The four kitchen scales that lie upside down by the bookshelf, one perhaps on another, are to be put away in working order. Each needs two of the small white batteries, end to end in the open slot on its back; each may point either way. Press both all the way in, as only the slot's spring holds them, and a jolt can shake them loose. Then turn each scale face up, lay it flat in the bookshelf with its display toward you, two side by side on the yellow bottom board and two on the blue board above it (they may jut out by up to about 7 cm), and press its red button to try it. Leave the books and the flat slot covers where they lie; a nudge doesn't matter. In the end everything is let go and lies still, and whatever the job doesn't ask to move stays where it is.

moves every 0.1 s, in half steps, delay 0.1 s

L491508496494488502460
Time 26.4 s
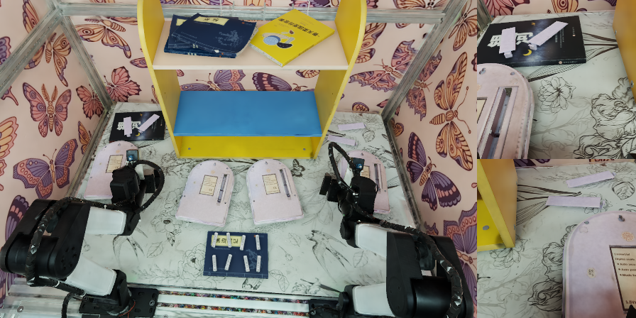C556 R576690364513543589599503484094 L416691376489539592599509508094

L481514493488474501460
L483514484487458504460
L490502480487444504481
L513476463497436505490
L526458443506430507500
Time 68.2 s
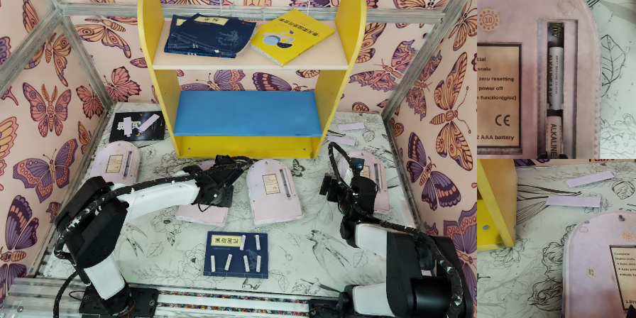C556 R576690364513543589599503484094 L480700352507592538599499484009

L504496513
L503494512
L503494510
L502494506
L502494506
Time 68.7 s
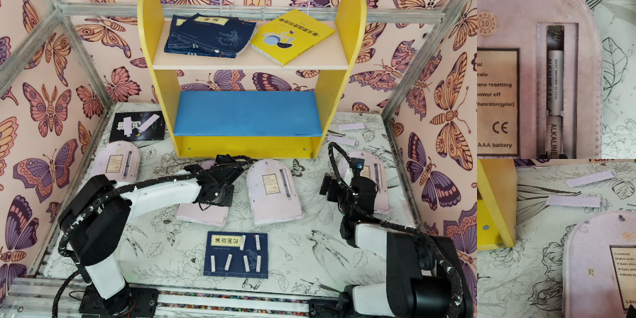C556 R576690364513543589599503484094 L480700353507592538599499484009

L500496506
L499496504
hold
hold
hold
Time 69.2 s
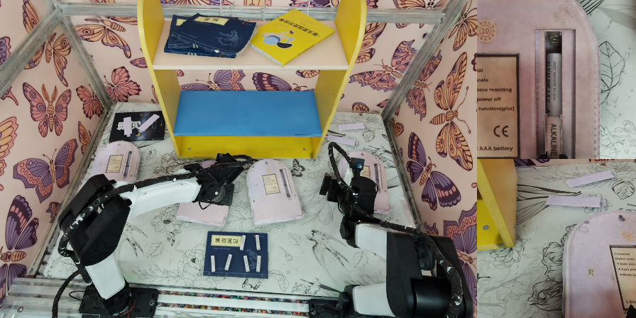C556 R576690364513543589599503484094 L480699354507592539598500483009

L500500500
L501500502
L501502504
L499502504
L499502504
L500502506
L502500506
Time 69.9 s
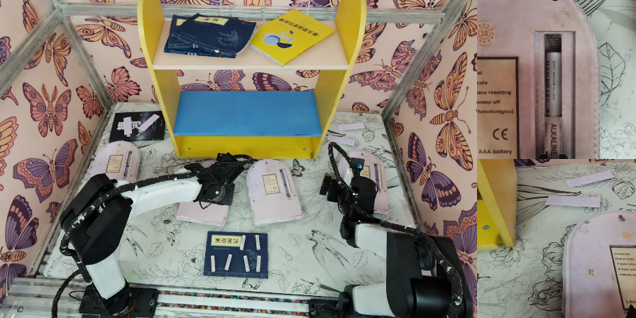C556 R576690364513543589599503484094 L480700354507592539599500483009

L501500504
hold
L500500500
L502500499500500500515
L503498497501500502515
L504494493502500501512
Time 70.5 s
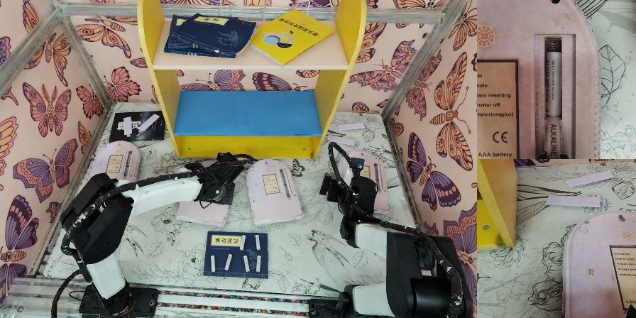C556 R576690364513543589599503484094 L480700355507592539599500483016

L503492489
L498488484504500501500
L496484478506500500500
L494482472508500498500
L491482467510498497500
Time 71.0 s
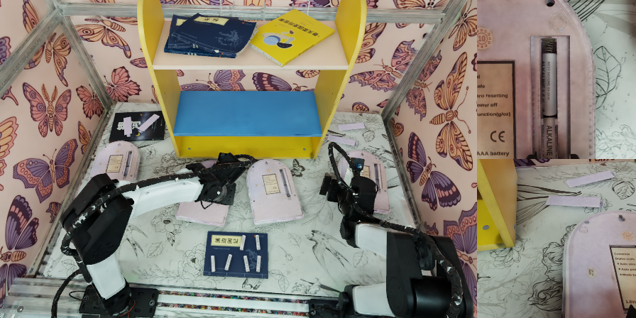C556 R576690364513543589599503484094 L481699353506591540598501482022

L490484472509498495500
L492488479509496495500
L491492490507496496500
L491494496505496496500
L493494498505496496500
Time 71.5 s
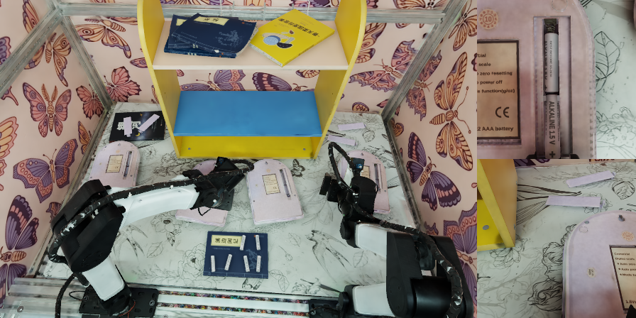C556 R576690364513543589599503484094 L480698351507590543598502482022

L492494500503496497500
L493496498
L493496496
L495496495
L495496495
L495496495
L495496495
L495496495
L497494497
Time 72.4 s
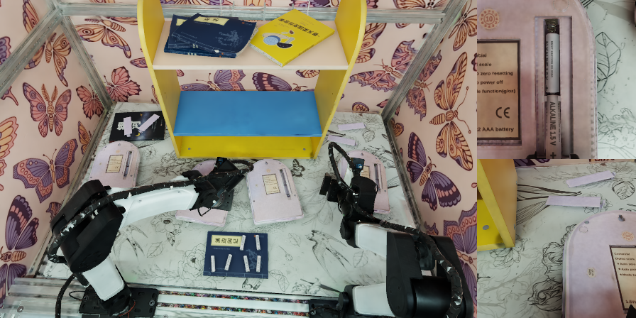C556 R576690364513543589599503484094 L479698350507590543598501482022

L499494498
hold
hold
hold
hold
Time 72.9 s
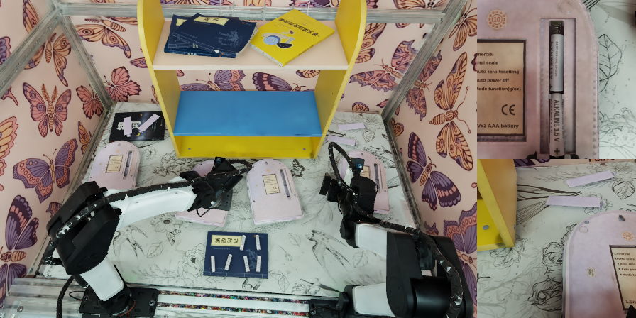C556 R576690364513543589599503484094 L479697350507589544599500483022

hold
L501500498500500500484
L501500498500502500484
L503500497500502500492
L505500496
L505500496
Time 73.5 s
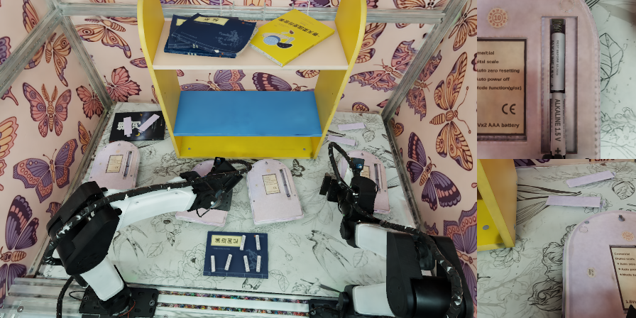C556 R576690364513543589599503484094 L479697350507589544599500483003

L507500496
L503502497
L500504500
L497508503501500502500
L495510504499498502500
L497514503
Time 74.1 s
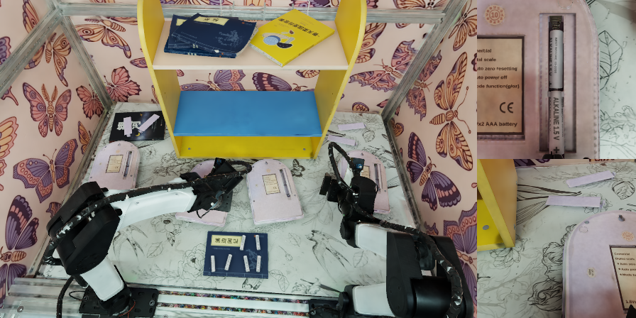C556 R576690364513543589599503484094 L479698350507589544599501483003

L497518503
L496522501
L494526502497500505500
L494528502495500505500
L494528502495498505500
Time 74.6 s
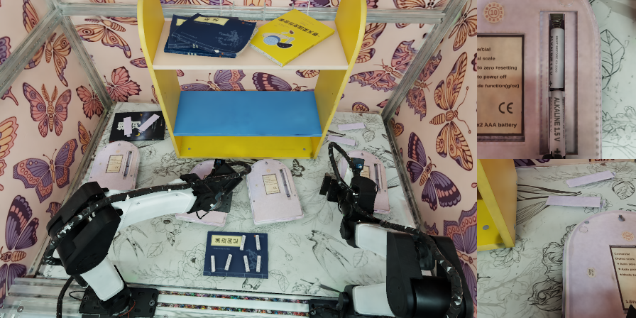C556 R576690364513543589599503484094 L479699350507589545599500483003

L492530502495498505500
L492530500493498506500
L492528502493500506500
L492528502495500505500
L495526505495500505500
L496526507495500505500
L499524513497500505496
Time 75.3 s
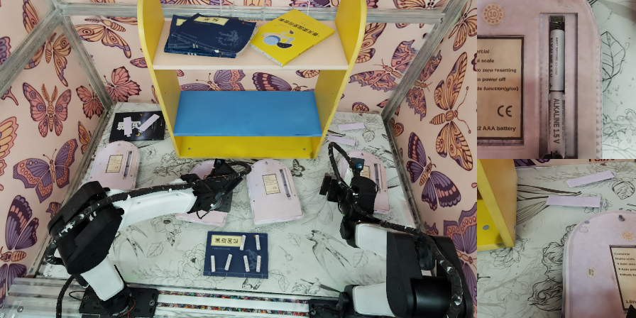C556 R576690364513543589599503484094 L479699350507589545599500484003

L500522516
L500522516
L501522518
L501520518497500505500
L504514515
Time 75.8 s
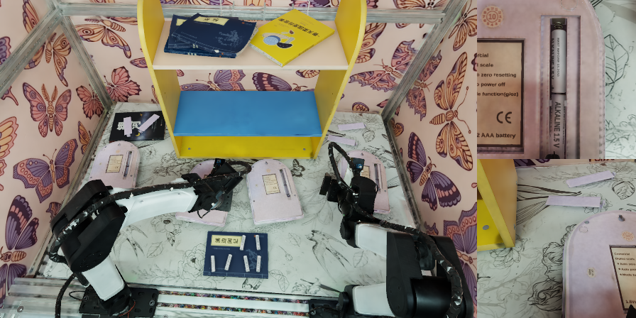C556 R576690364513543589599503484094 L479700352507589545599500484000

L503514512
L503514512
L503514512
L503512512
L502512508
L500508500
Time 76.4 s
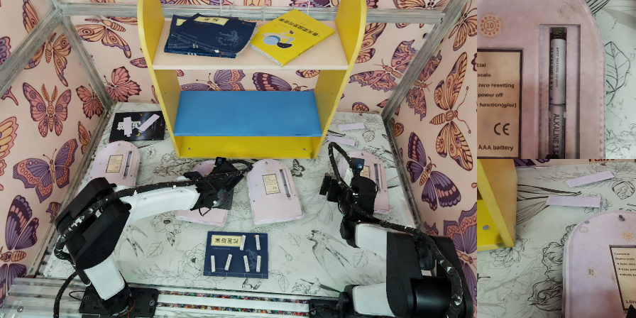C556 R576690364513543589599503484094 L480701354506589545599501484000

L497508497
L497508497
L497508497
L497508497
L498508494
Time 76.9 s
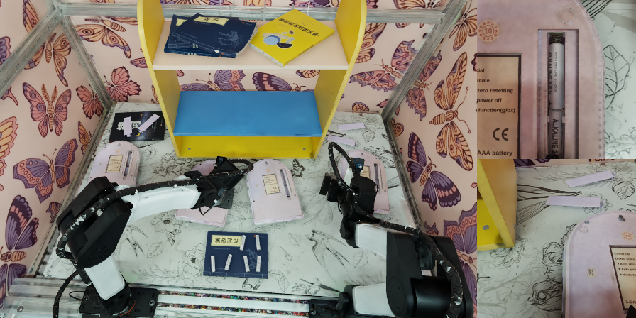C556 R576690364513543589599503484094 L480701354506589545599501484000

L498506494
L498506494
L496506495
L498506494
L496504495
L495502495
L495492495
L495484495497500503500
L495468497497502505500
L496450499497502505500
L495432497505514509500
L497418497513524509500
L491412482524548520500
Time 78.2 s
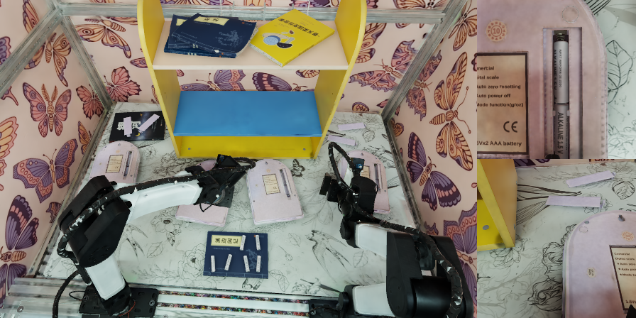C556 R576690364513543589599503484094 L478698353502591541598507479000

L487400475535566528500
L474406453545588543540
L463424436549602557540
L457442427551610565534
L462446430554612566510
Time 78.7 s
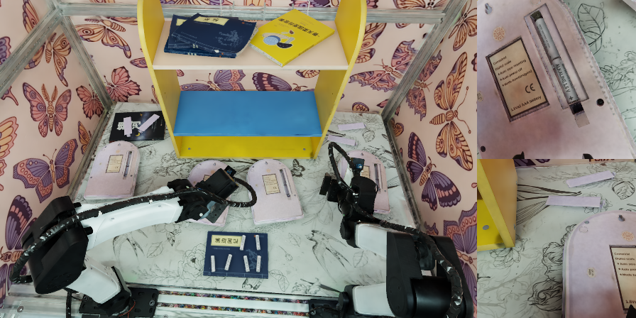C556 R576690364513543589599503484094 L472689341504584554568537437043

L467454443557608563505
L470466452559602562500
L475480470554584553500
L481488483550568546500
L489490497539544529500
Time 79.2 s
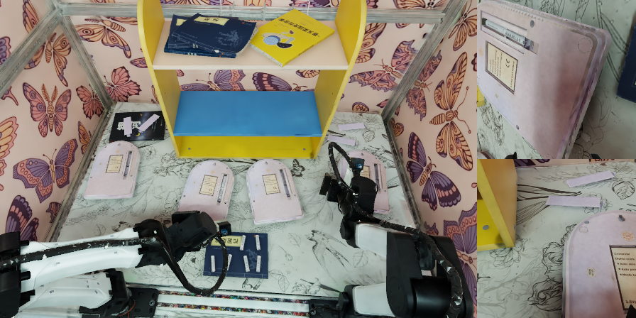C556 R576690364513543589599503484094 L464691328512573568498568427047

L493492504531526514500
L503482510523512500500
L509474510519506493500
L515466510515502487500
L515466508515500486500
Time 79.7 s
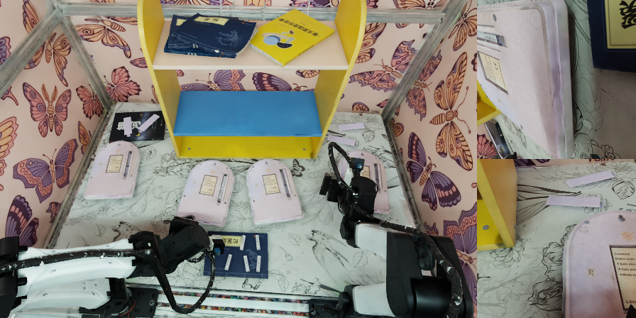C556 R576690364513543589599503484094 L461694327511569572480572434047

L512468507512500484500
L512470507512500484500
L510476506509498487500
L505486503506498492500
L502496501
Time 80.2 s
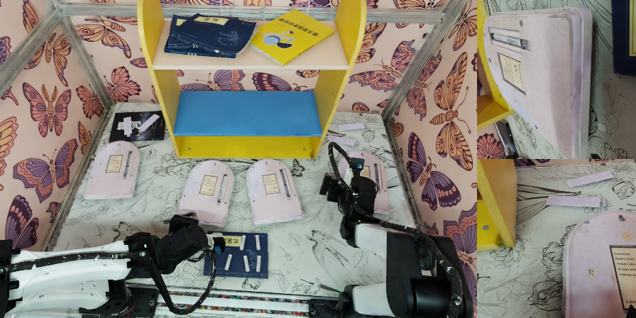C556 R576690364513543589599503484094 L463690328515564575484576437047

hold
hold
hold
hold
L507502504502500493500
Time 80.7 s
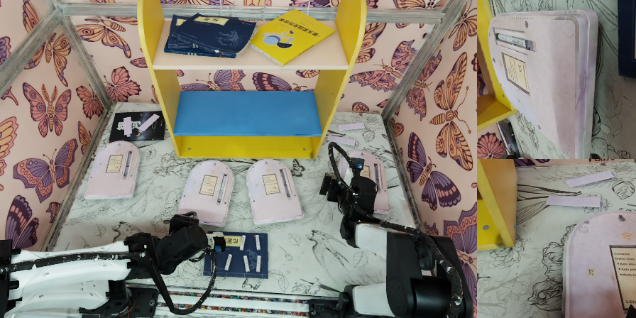C556 R576690364513543589599503484094 L463690328515564576485577438047

L515502508509498489500
L520518511515498486500
L522530512518498484500
L516546512516500489500
L514548513516500491500
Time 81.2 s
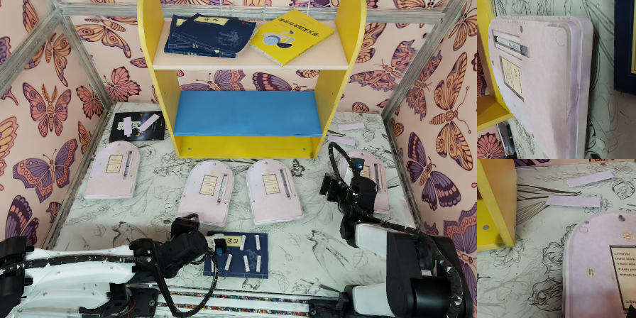C556 R576690364513543589599503484094 L463697329517559579489581442047

L513536515511502495500
L511526518508502498500
L509510518506502498500
L504506515502500501500
L501506510
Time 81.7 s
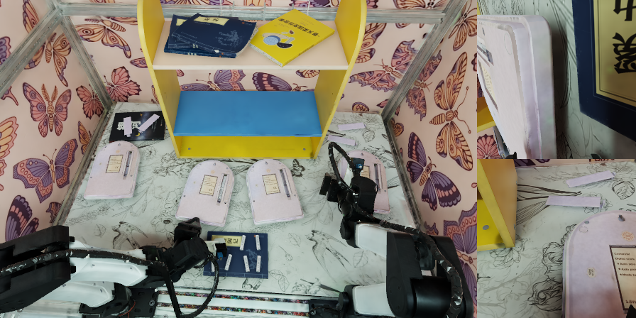C556 R576690364513543589599503484094 L463703330517556581489583446047

L502506506
L501506504
L501504502
L501504502
L501506502
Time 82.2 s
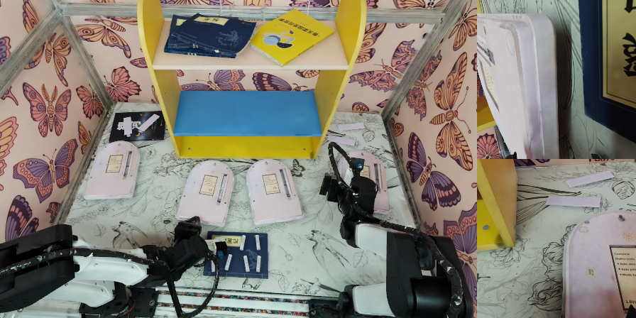C556 R576690364513543589599503484094 L463703331517555582489583446047

L501506502
L502504501
L504500501
L506498498
L506498498
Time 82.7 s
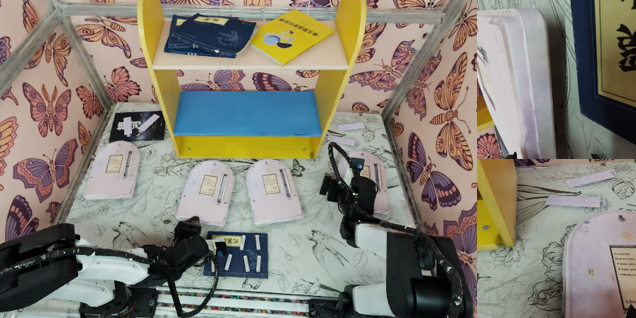C556 R576690364513543589599503484094 L463704331516556581487583446047

L504498499
L504498499
L509496504501502496500
L515494508501504496500
L520488519506504492500
L523484531510504491500
L524480541518502489500
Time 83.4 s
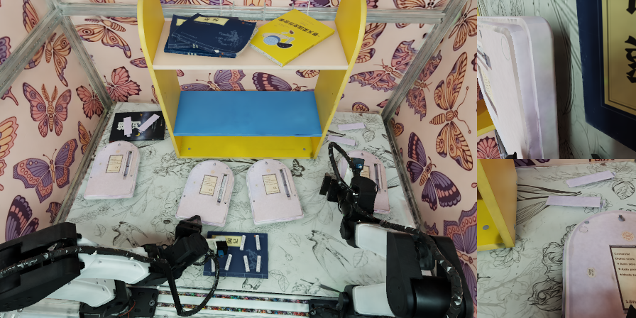C556 R576690364513543589599503484094 L464704333518555582488583446047

L526478547525502487500
L518482541526500489500
L507484531526500491500
L495484520522498496500
L489486513519498501500
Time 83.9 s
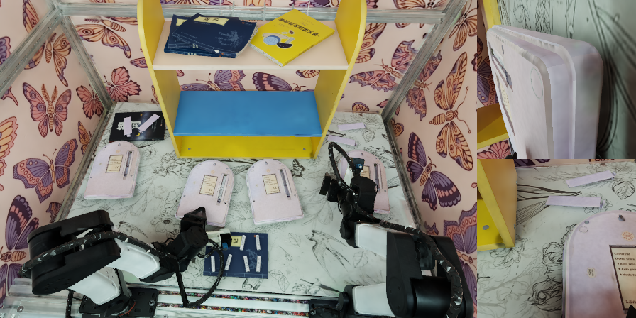C556 R576690364513543589599503484094 L467704339521545587490589456047

L486476508517496501500
L483468505515494502500
L483456505517494501491
L488442508520494498491
L488438508520494497486
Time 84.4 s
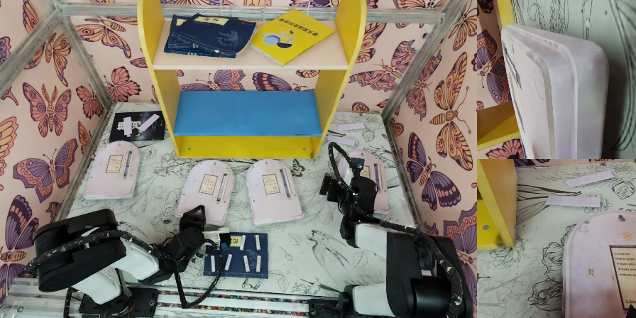C556 R576690364513543589599503484094 L467699340521539590489592463039

L490442507518494497491
L488452503516494498487
L488464501512494499492
L485476500507494502472
L485482498504494505476
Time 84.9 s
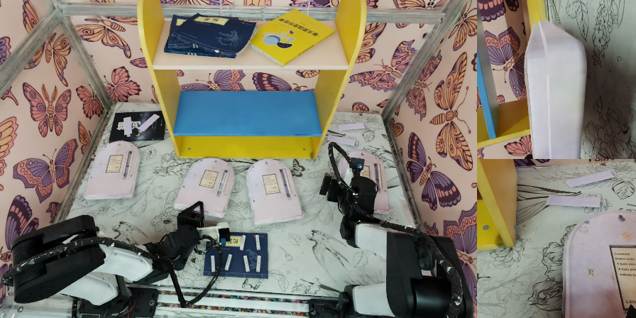C556 R576690364513543589599503484094 L467691341522532592492595469021

L485480498502494508479
L487478497499496511480
L489464499500494508480
L492450500501494504490
L497446503504494499490
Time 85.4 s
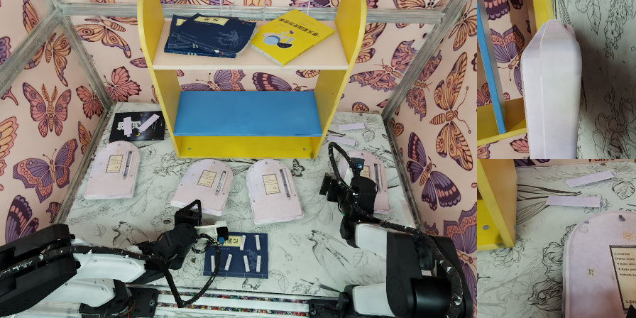C556 R576690364513543589599503484094 L466687341521533592489594469020

L500442506508494492490
L504448507509494489490
L507450510511494487490
L509450510510494485490
L509452510512494484490
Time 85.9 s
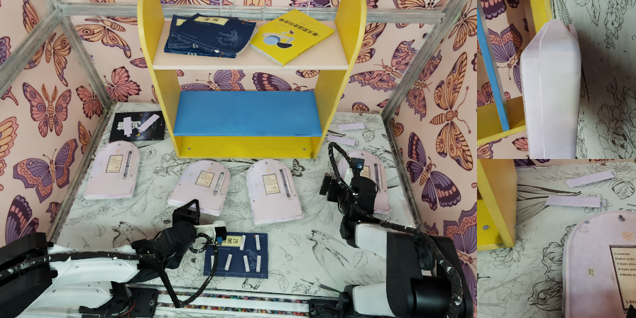C556 R576690364513543589599503484094 L464686340520536591486593467020

L509452510512494484490
L509452510512494484490
L509454510512494484490
L505458511511494487490
L502472508507494490490
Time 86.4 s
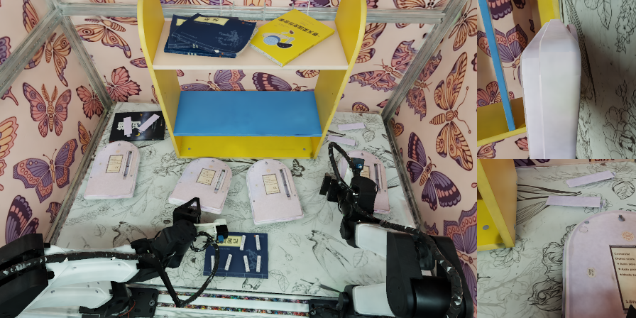C556 R576690364513543589599503484094 L466682341520532592489595469020

L499484504504496493490
L499492502
hold
hold
hold
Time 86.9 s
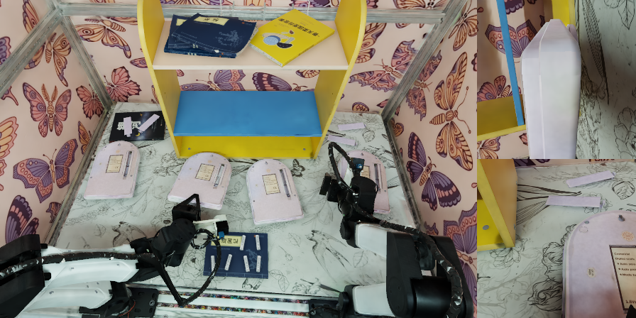C556 R576690364513543589599503484094 L465680341519529594493596471020

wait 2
L505498495498498484490
L507494490496494470490
L515484479492490440490
L522476473488488418490
L525468470481484393490
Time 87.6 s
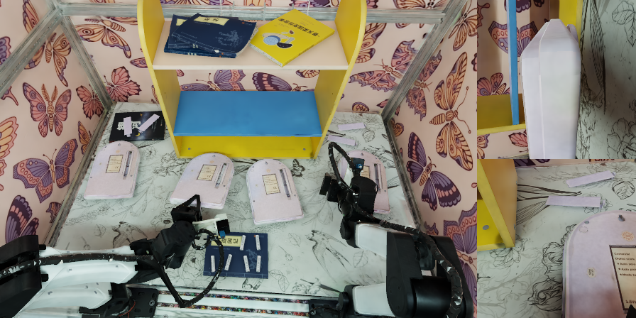C556 R576690364513543589599503484094 L468677339524527593515594469020

L527464470474482377490
L526460474469478365490
L526458480465476360490
L520456490463474359490
L515456496463472359490
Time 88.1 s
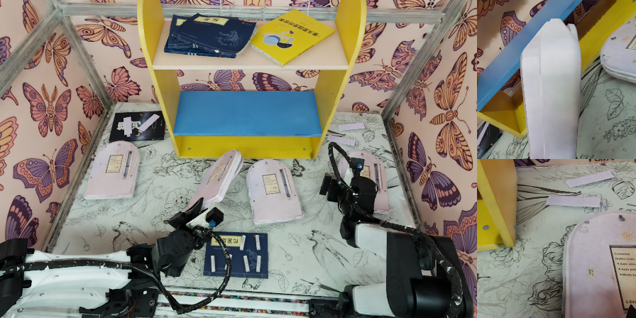C556 R576690364513543589599503484094 L473669334532520593579548462020

L511452503465470358490
L508448508468468357490
L506450515471464359490
L503456520473462360490
L503464524477460365490
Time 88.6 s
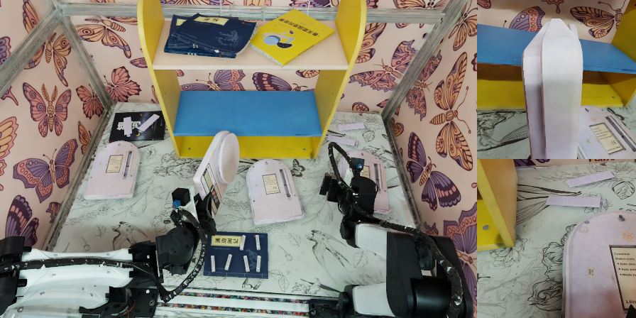C556 R576690364513543589599503484094 L475658336525510596589459481020

L501472527480458369490
L502480531483460374490
L503490532487462379490
L509504539489470395490
L512514549492476411490
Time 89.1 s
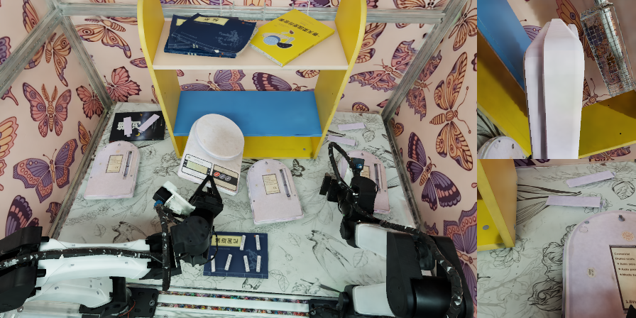C556 R576690364513543589599503484094 L477649341506505600529404503020

L516524566493486438490
L523530577493496458490
L524534595493504483490
L531538603493512498490
L531542612494516508490
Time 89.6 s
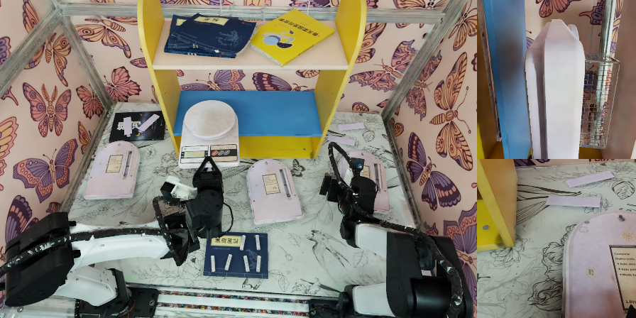C556 R576690364513543589599503484094 L476650358494504600495400504020

L532546616493518512490
L532544614494518514490
L531540610494518514490
L527536596496516514490
L526534586495516512490
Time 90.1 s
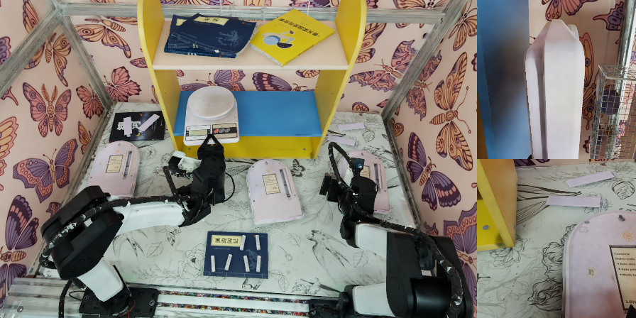C556 R576690364513543589599503484094 L476656381492506600495400506020

L523530566495514512490
L521526552495514512490
L520520536495512512490
L518520526495512512490
L517520516495512512490
